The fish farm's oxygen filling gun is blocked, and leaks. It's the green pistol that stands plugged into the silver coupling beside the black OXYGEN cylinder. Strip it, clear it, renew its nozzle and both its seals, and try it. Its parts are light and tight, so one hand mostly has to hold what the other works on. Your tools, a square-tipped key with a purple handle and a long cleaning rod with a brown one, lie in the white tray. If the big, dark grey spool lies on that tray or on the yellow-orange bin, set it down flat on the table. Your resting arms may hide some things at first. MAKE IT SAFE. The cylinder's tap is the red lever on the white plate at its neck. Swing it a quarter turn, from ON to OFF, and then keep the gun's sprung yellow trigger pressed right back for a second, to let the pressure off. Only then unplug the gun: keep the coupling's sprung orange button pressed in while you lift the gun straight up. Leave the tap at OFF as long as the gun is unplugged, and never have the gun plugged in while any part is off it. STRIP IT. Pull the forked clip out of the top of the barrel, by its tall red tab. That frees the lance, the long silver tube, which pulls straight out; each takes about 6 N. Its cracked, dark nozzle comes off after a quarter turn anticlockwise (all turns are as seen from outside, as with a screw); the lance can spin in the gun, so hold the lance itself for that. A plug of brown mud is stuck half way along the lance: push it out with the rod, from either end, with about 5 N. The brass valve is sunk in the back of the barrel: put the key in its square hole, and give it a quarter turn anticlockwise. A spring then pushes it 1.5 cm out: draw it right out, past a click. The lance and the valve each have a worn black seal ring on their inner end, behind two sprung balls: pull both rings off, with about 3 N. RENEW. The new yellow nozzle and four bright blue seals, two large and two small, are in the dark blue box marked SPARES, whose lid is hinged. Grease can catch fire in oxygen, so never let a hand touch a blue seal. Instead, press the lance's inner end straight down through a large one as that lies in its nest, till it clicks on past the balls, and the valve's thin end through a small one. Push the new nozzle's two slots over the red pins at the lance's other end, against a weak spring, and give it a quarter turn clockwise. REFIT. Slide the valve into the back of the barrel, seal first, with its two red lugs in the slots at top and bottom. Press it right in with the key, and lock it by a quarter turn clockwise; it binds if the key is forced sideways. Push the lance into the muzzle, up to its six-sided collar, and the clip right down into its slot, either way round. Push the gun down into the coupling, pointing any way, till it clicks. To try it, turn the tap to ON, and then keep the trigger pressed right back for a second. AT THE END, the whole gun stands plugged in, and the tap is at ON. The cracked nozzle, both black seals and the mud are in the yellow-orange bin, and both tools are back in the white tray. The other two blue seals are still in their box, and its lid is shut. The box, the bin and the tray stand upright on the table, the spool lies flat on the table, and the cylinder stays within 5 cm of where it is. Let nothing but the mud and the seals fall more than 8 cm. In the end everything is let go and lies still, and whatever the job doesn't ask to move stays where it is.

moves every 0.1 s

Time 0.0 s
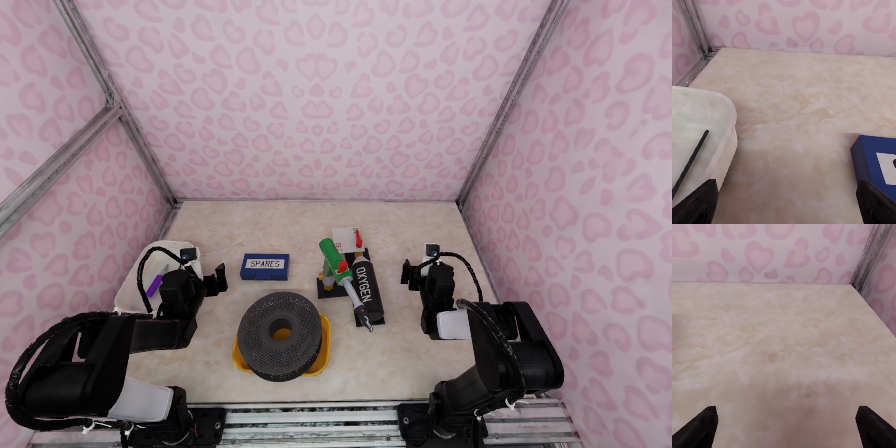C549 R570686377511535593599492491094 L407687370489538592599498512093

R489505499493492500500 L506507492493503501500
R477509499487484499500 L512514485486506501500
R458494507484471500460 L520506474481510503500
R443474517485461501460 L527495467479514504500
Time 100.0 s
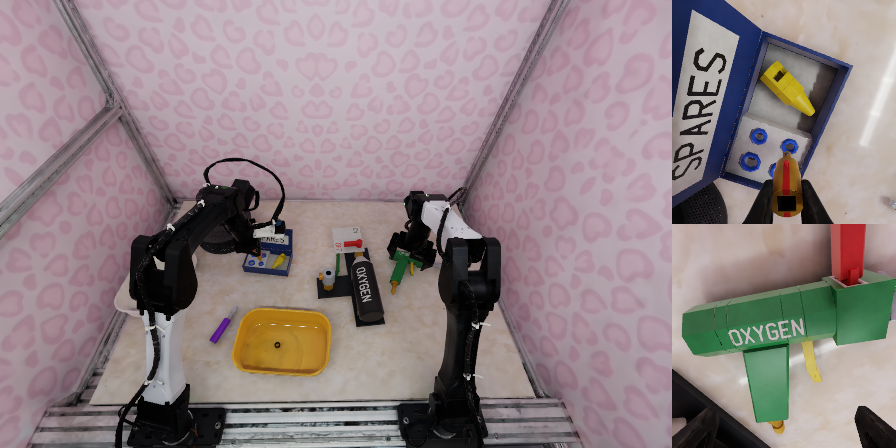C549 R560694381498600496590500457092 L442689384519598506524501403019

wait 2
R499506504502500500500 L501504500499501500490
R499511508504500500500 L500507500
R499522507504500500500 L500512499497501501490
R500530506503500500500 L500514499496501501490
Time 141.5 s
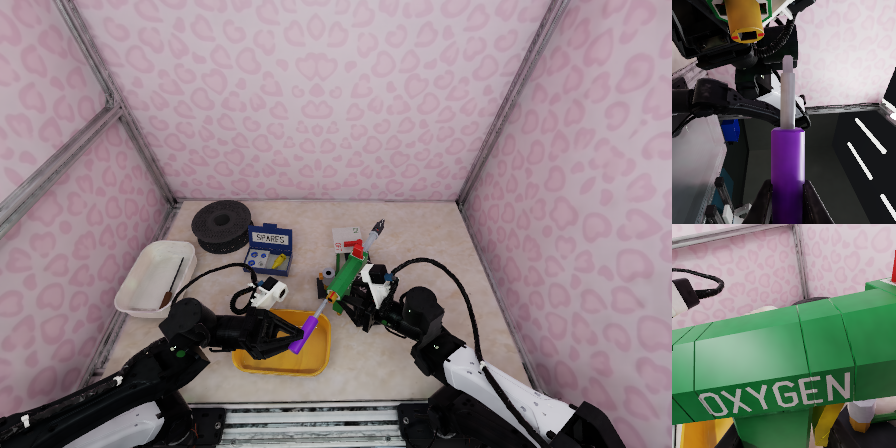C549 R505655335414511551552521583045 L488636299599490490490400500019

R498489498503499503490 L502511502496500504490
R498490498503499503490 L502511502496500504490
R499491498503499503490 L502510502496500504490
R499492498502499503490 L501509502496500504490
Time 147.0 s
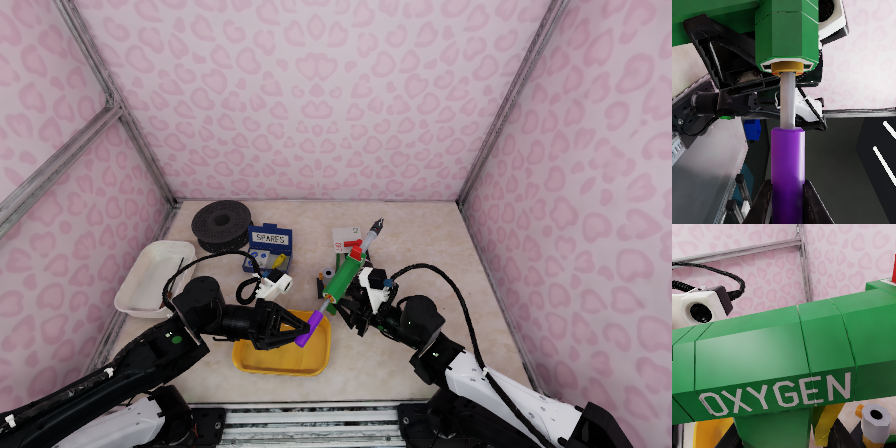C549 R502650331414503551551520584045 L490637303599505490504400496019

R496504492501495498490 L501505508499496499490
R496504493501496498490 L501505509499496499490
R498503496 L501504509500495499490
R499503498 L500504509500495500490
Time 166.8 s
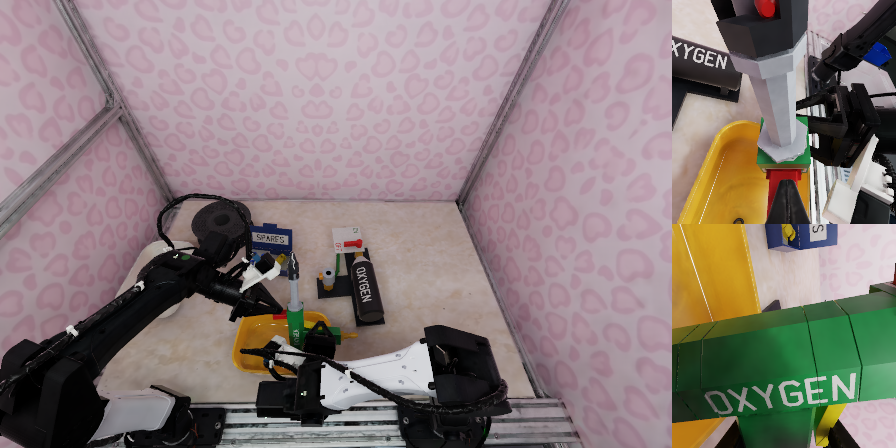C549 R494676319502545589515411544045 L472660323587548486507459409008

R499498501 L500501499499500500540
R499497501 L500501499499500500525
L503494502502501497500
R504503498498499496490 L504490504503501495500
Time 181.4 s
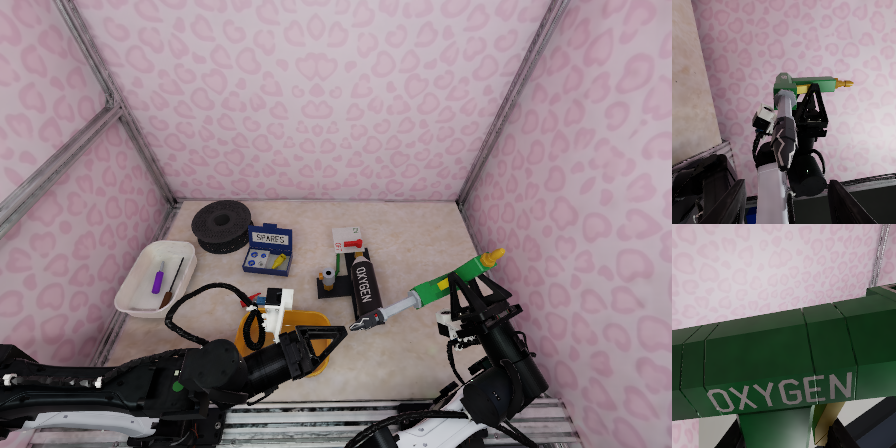C549 R558611322461469587414480454045 L505623297590501543511403479055

R497499499
R498499499
hold
hold
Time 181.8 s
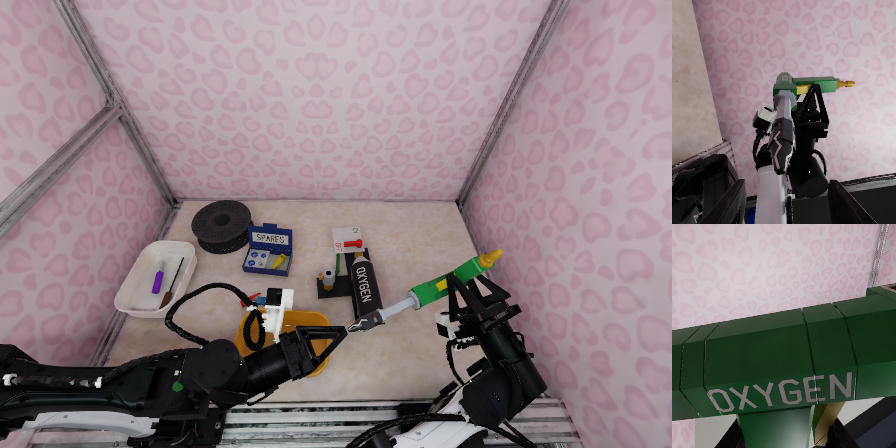C549 R557611321460469586413481454045 L505624297590502543512403479055

hold
hold
hold
L509495503484501491500
L518491506469503483500
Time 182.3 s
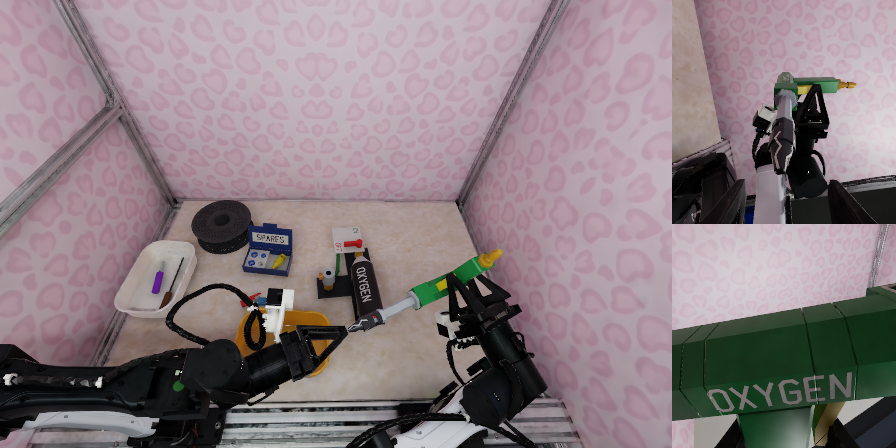C549 R557611321460469586413482454045 L506624297590502543510402485055

L527491511470503483500
L530491514477502485500
L526492512487501490500
L521492510494501493500
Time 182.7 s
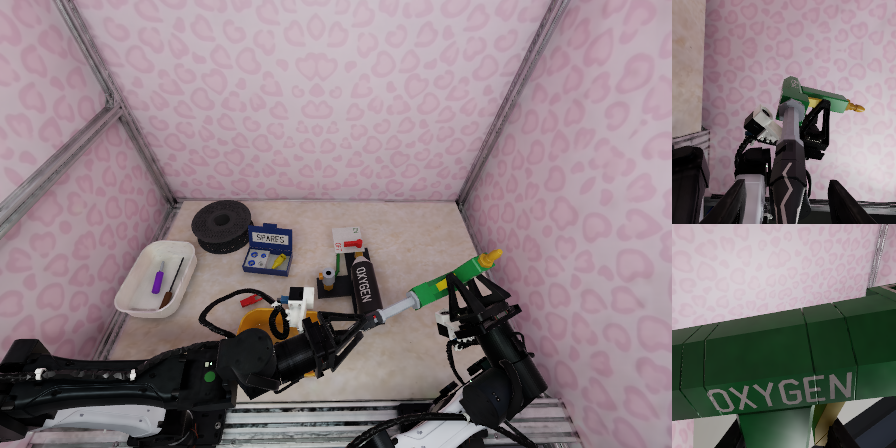C549 R557611321460469586413482454045 L515625301590504543502400505055

L512492507497501495500
L506494505498500496500
L502494503498501497500
L502494502499501497500
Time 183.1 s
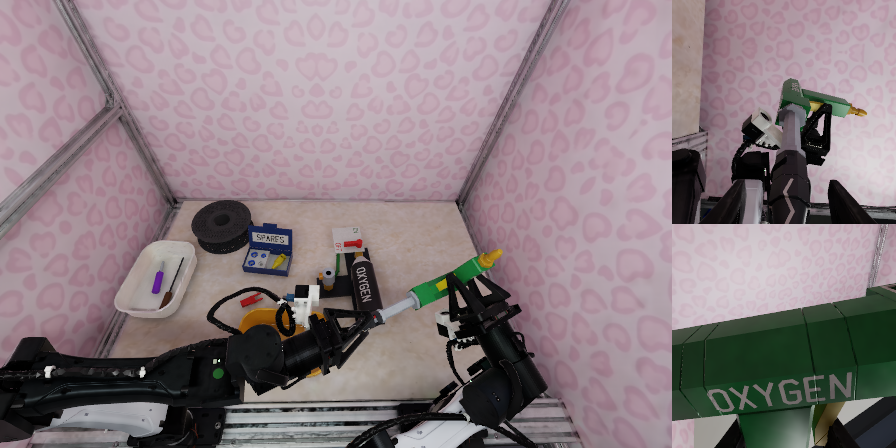C549 R557611321460469586413482453045 L517625302590504544502400506055

L502495502499501497500
L502496502499501497500
L502496501499501497460
L502496501499501497460
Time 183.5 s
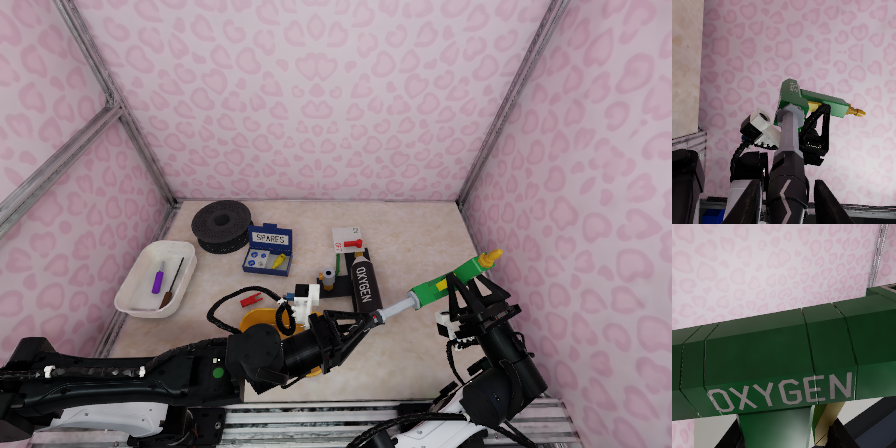C549 R557611321460469586413482453045 L517625303590504543502400506030

L502496501499501497464
L502497501499500497478
L501497500499500498479
L501498500499500499479
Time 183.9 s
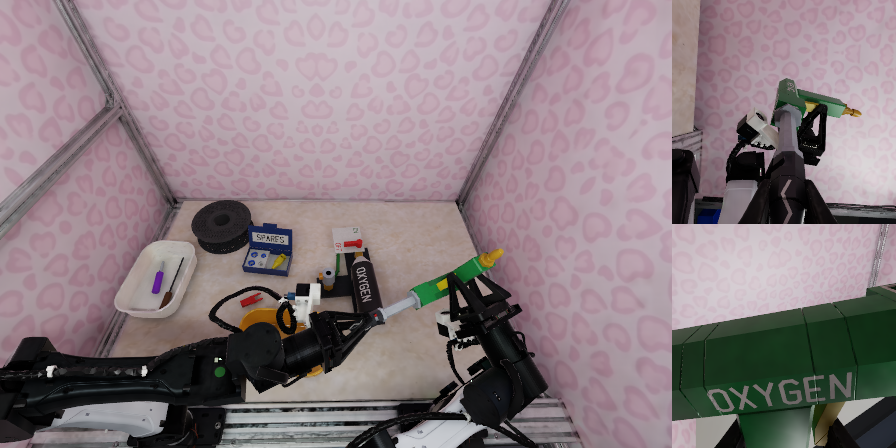C549 R557611321460469586413481454045 L517624303590503543500400507023

R499499499
hold
R499499499
R498499499
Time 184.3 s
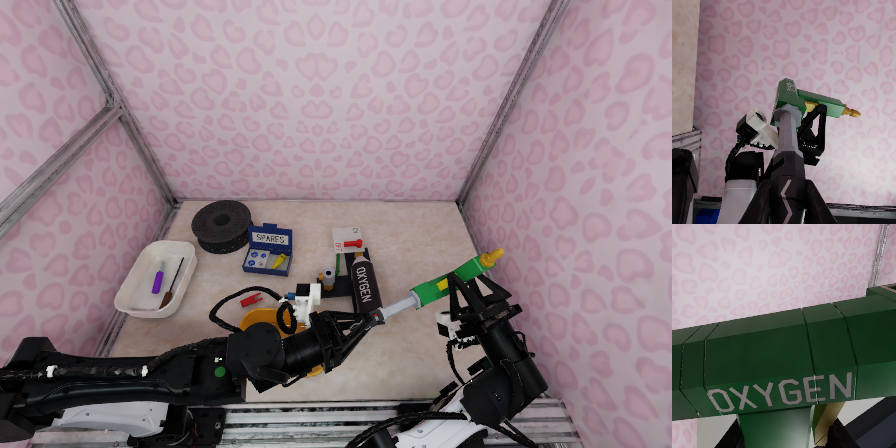C549 R558611322461469587413481454045 L517624303590502543499400507023

R498499499
R498499499
R498499499
R498499499
R498500499
R498500499
R498500499
R498500499
hold
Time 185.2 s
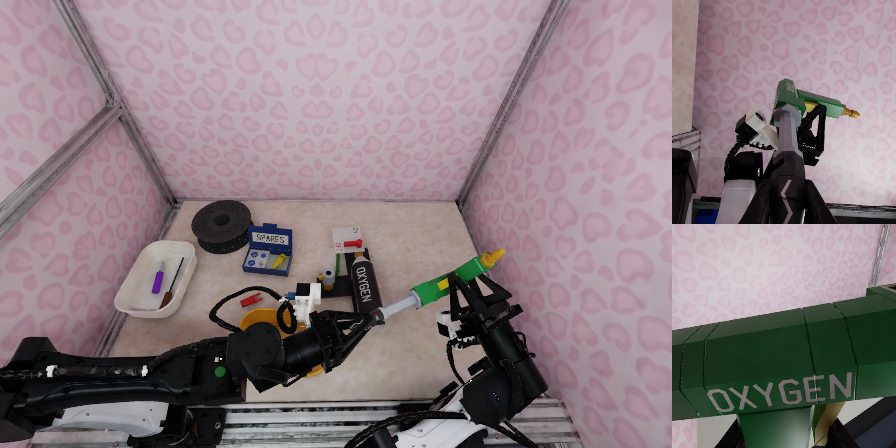C549 R558611321461468587413481454045 L517624303590502543499400507023

R500500500
R501500501500500500490 L499500499500501502490
R505501502499501502490 L498499499
R508501503499502503490 L498499498499501503490
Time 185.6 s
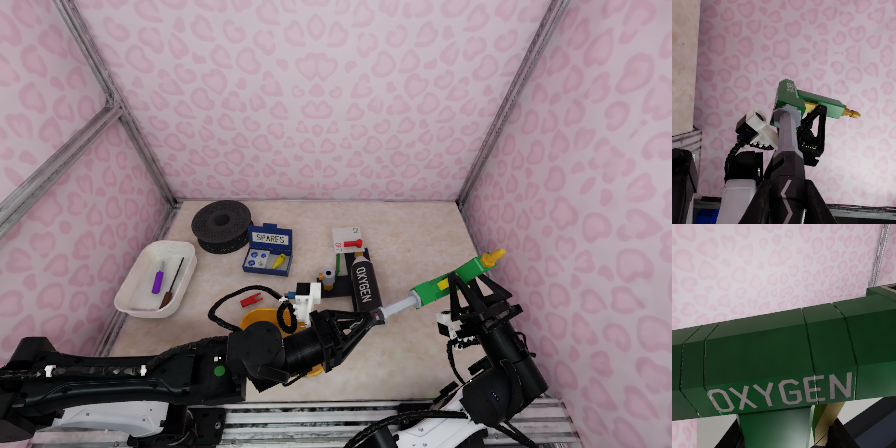C549 R558611321461468587413481454045 L517623303590503543500400507022

R510501504499502504490 L497497497
R511501505499503504490 L497496497500501500490
R512502505499503504490 L496495496
R513502505500503504490 L495495496500502498490
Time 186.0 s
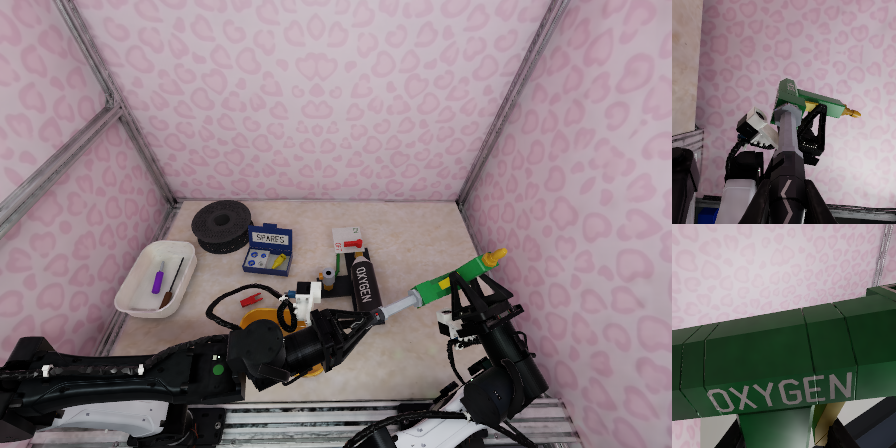C549 R558611322462468587413480455045 L517623303590505543501400508022

R512502504500503504490 L492497496500501499490
R512502504500503504490 L489500495500500500490
R509502504500502502490 L484501493
R506502503 L480500493
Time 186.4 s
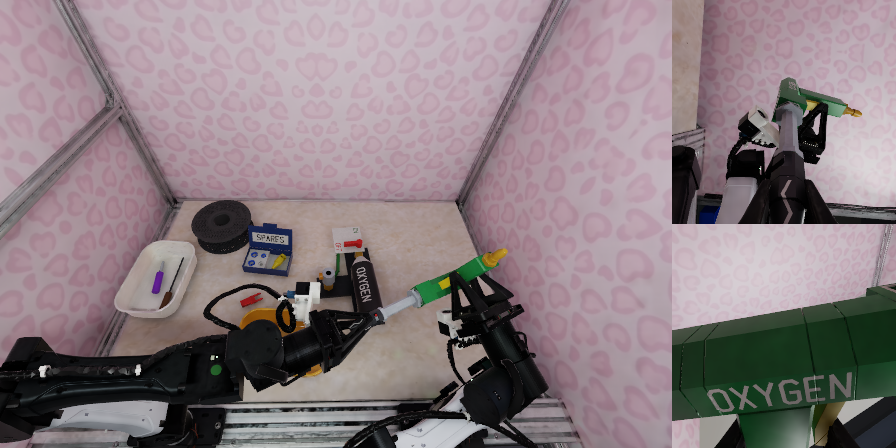C549 R559611322462468587413480455045 L516623302590505542502400508022

R503502502499500500490 L473502490500499500490
R500503501 L471506489
R498503500499499498490 L469509489
R497503500 L469510490499498502490
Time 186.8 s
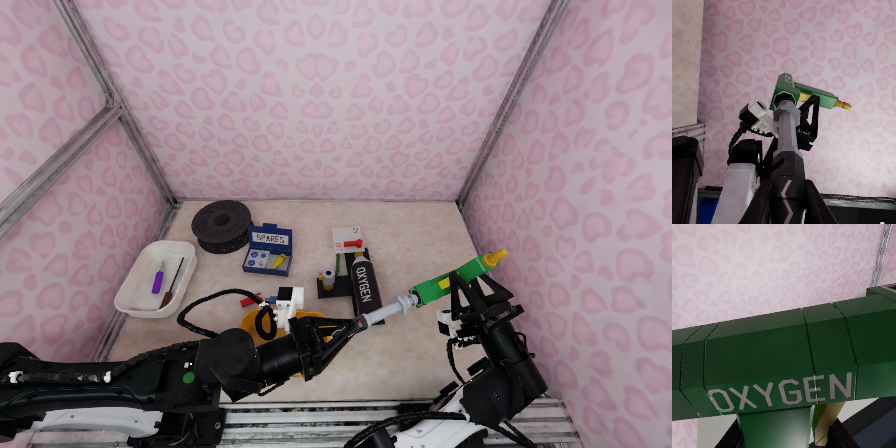C549 R558610321462467586413482454045 L509621298591503542500400508022

R497503500498498499490 L474509491
R498503501497498499490 L479510494500498502490
R499503501497499500490 L487514498500498503490
R501504502497499500490 L492519501500498505490
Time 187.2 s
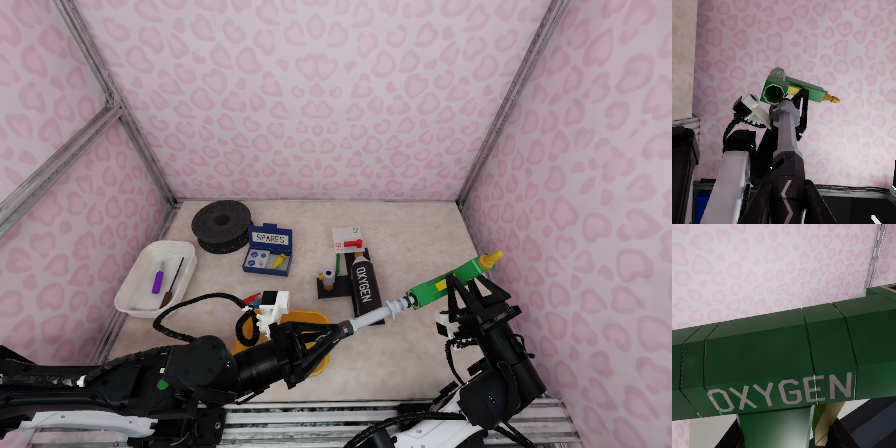C549 R556610320460467585413484453045 L503618295591501541497400508022

R504504503496500501490 L495518502500498505490
R505504504496500501490 L496517501500498504490
R506504505496500501490 L496516501500498504490
R505504504496501501490 L496515502500498503490
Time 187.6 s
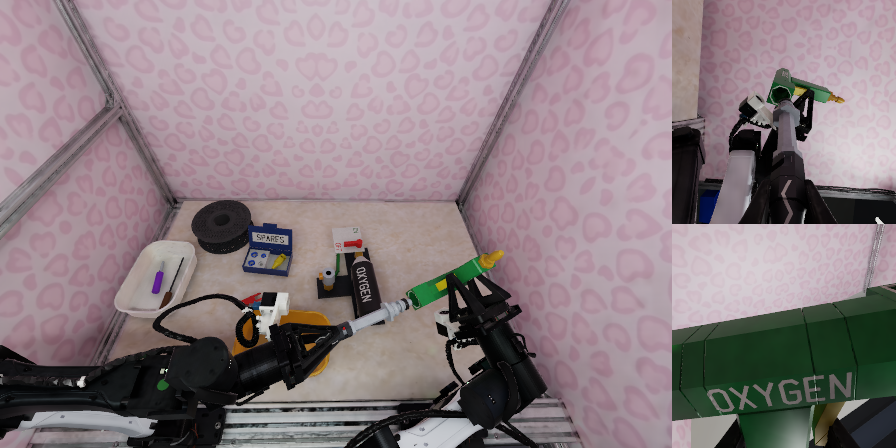C549 R556610321460467585414482452045 L503621295591503541500400508022

R502504503497501500490 L496512502500498503490
R501503502 L497506501
L498502501
hold
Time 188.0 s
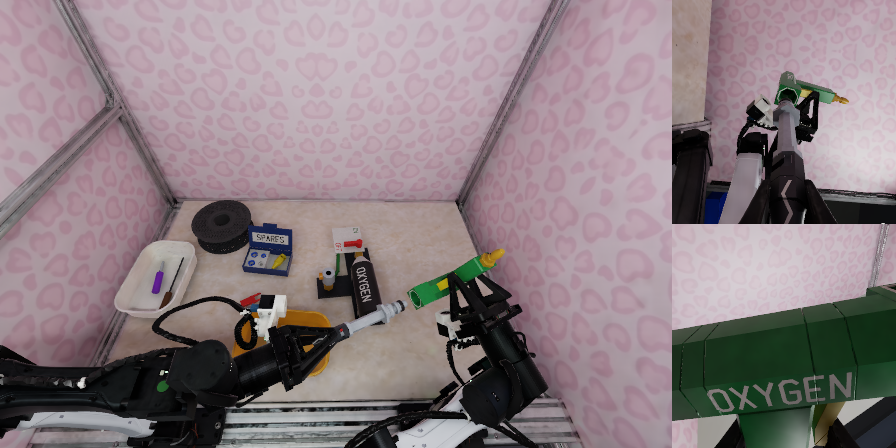C549 R558611321461469587414480454045 L502623296590505543501400508022

hold
R498499499
R498499499
R498499499
